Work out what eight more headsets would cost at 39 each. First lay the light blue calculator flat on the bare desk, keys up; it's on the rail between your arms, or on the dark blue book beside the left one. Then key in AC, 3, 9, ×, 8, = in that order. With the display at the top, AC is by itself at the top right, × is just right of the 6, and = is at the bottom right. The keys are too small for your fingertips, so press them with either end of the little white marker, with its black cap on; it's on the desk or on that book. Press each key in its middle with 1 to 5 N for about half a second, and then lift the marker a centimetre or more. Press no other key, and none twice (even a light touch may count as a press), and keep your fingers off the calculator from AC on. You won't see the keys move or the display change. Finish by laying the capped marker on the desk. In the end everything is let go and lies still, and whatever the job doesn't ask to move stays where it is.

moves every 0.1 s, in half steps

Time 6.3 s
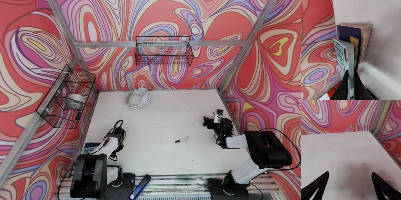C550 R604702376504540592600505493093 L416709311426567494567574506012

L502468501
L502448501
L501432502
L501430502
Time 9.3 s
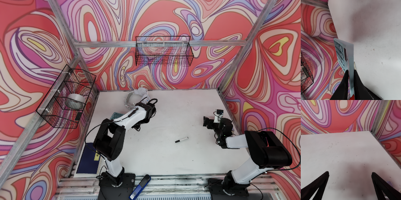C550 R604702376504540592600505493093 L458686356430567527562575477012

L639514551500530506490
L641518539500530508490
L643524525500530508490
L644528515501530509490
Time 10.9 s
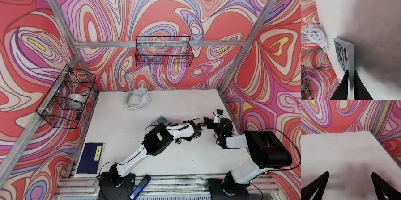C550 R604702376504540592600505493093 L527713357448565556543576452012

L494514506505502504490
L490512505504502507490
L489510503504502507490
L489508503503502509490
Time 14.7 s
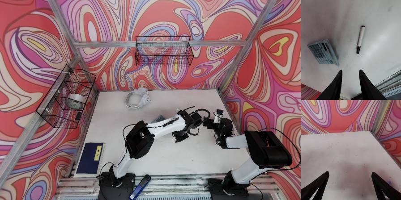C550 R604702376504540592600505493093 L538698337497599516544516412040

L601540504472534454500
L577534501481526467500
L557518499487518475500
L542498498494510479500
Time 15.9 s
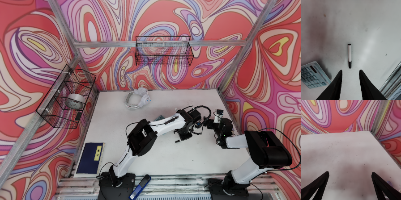C550 R604702376504540592600505493093 L548702338515599505534499406040

hold
hold
hold
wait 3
L501514502501500504500
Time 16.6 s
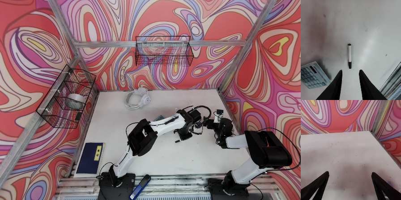C550 R604702376504540592600505493093 L549703338515599505534499406040

L507530504500500508500
L511548505496500511500
L509560505496500513500
L504560501495500515500
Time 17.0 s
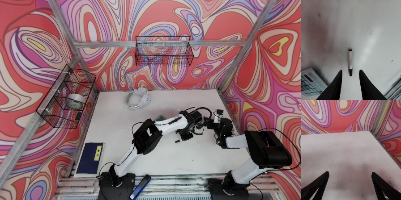C550 R604702376504540592600505493093 L551710340512599503534499406040

L502554501495500515500
L500542500497500516500
L495534496498500514500
L490526493498500514500
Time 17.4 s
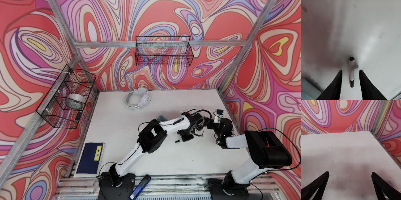C550 R604702376504540592600505493093 L553718341507600501534498406040

L488520490498500512500
L490512491499500510500
L490506491500500508500
L490502491500500506500
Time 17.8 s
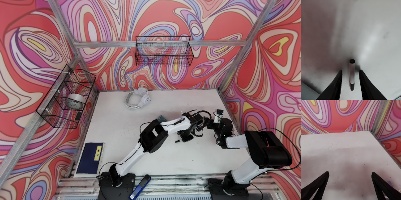C550 R604702376504540592600505493093 L553719341505600500534499406040

L490502491500500506500
L490502491500500506500
L492502491500500506500
L494502494
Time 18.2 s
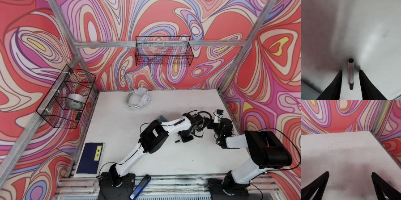C550 R604702376504540592600505493093 L552719340503600501534499406040

L495502496
hold
hold
hold
hold
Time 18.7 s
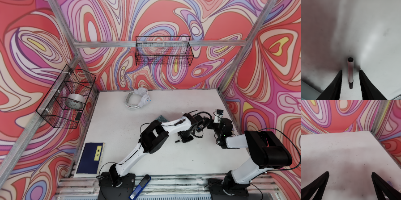C550 R604702376504540592600505493093 L552719340502600501534500406040

L500502500498500499460
L500502500498500499460
L500502500498500499482
L500500500500500500491
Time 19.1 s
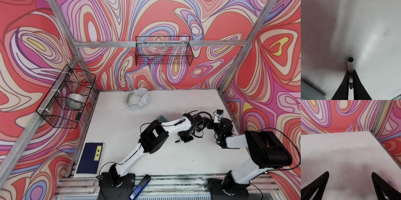C550 R604702376504540592600505493093 L552719340502600501534500406010

L500500500500500500491
L500500500498500499491
L498484499501500496491
L496468499503500490491
L492448498505500485491
L489428495506500481491
L494412498510500476491
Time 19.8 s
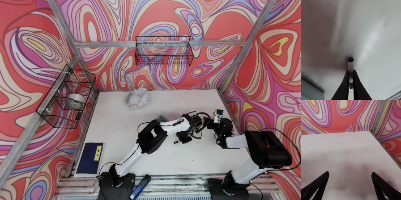C550 R604702376504540592600505493093 L549718338502600500534499406010

L506400506511500470491
L512416510510500474491
L512440508508502481491
L509464505506502487491
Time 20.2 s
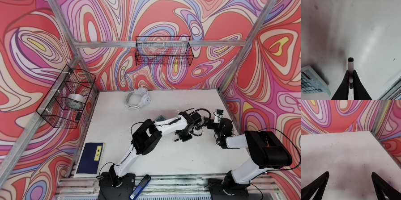C550 R604702376504540592600505493093 L549710338510599504535500406010

L506472502503502490491
L506472502503502490491
L508470502504502489491
L505472504503502490491
L505472504505502491491
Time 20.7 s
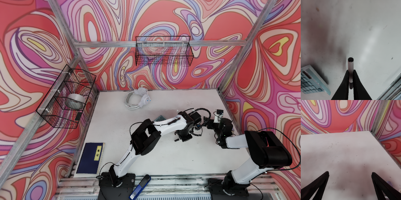C550 R604702376504540592600505493093 L549708338513599504534499406010

L505482506504500495491
L503494503
L500504500
L500506500
L500506500
L500506500
L500506500
L500506500
L500506500
L500506500
L500506500
R477500501499490504500 L491490508504496493491
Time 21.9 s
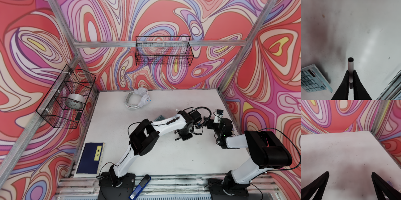C550 R604702376504540592600505493093 L550706339515599505534500406010

R454500500498480508500 L485474516509492484491
R421498497495464511500 L473454525517488472491
R393496494493452517500 L472426537525482460491
R366488488492438520500 L478406552536478444491
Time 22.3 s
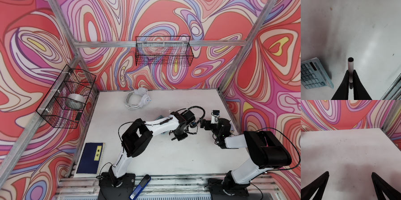C550 R595705374489544589599510508093 L543703340522597511540501408010

R350476483492430525500 L481404561543474436491
R341464474494426527500 L481420567546474433491
R340462461493422529500 L486430573549472429491
R346460444489422530500 L487438576551472428491
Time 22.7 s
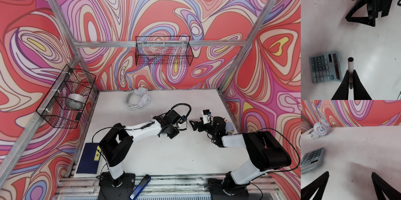C550 R572703370454544577589523540093 L534697346544585531552504415010

R351458433486422531500 L489436576554472427491
R365454427487426529500 L486428573559474424491
R378454427487432527500 L480418571561474423491
R404458431489442524500 L473412561563476423491
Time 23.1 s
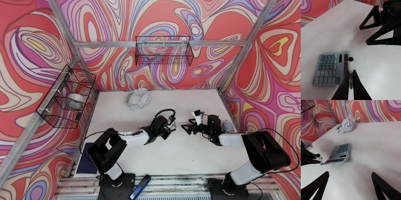C550 R553699361426541554567537565093 L526698352558563552564504424010

R421460438489450522500 L466406555565476424491
R448466457493466517500 L462418541559478432491
R468470475496478511500 L467418534557482436491
R481474486498486508500 L477428526550486446491
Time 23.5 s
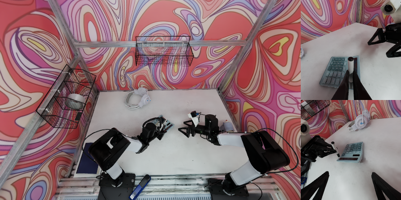C550 R547697356417538541555543572093 L519698356563537568573502431010

R486476491500490506500 L480438519543490455491
R489476495501492504500 L491440514536492465491
R489476496501492504500 L496448511530496471491
R490480497501494504500 L500450508524496478491
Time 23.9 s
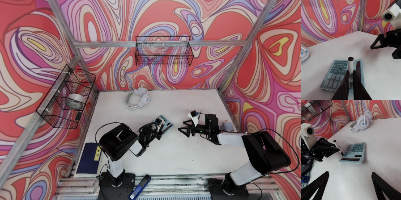C550 R546695355415536539552544573093 L517697358564523573575501434010

R492488498 L496458505518498483491
R497498497 L495462503515498486491
L495468503512498489491
L496476501509498490491
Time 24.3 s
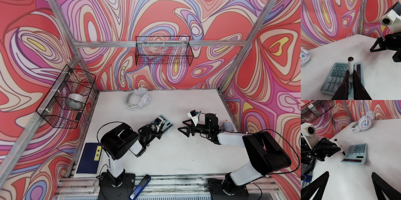C550 R545694355414535537550545574093 L518694358565518574575500434010

L496478501509498492491
L496480501507498492491
L498484501506498494491
L499488502504498495491
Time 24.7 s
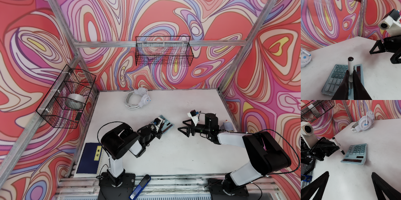C550 R545694355414535537550545574093 L517692358565514575576500434010

L499494502
hold
hold
hold
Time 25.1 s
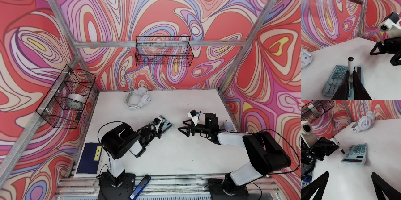C550 R545694355414535537550545574093 L517692358565512575576500435010

hold
L498512501499500504491
L496520505497500503491
L493528508496498505491
L493528510496498505491
L498514508
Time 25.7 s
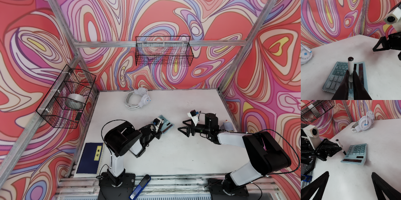C550 R545694355414535537550545574093 L516697359563517576577500436010

L501500504
L505492504
L505492504
L505492504
L505492504
L505494504
L503494503
L503494503
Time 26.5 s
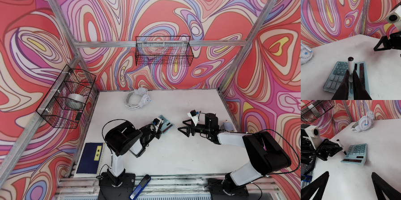C550 R545694355414535537550545574093 L515697360563517576577500437010

L503496503
L504498501
hold
hold
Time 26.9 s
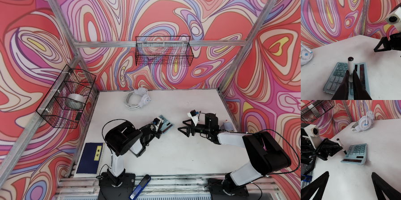C550 R545694355414535537550545574093 L516696360563516576577500437010

hold
L499512496495500503491
L499522496492500506491
L498530493489500507491
L496536493487500509491
L496540493484500510491
L494542492484500512491
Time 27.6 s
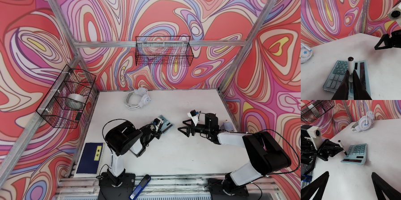C550 R545694355414535537550545574093 L515699360562520576577500437010

L495542490484500512491
L495542490484500512491
L497534491487500509491
L497532491487500509491
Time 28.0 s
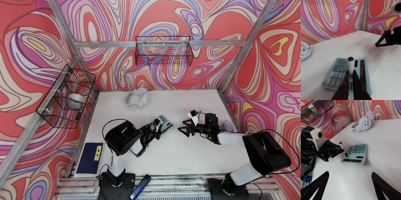C550 R545694355414535537550545574093 L515701360562523575577500437010

L495530490487500509491
L494530492487500509491
L501472498509500492491
L507414504529500473491
L505416512529498475491
L500430519523498480491
L495462544514492488491
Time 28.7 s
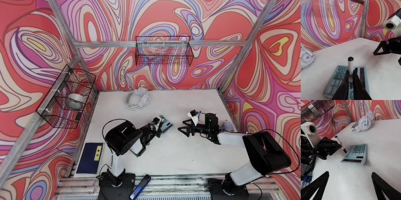C550 R545694355414535537550545574093 L516693362563510577578500437010

L491480570509488492491
L489492589506484494491
L489498591503484497491
L491514564496490501491
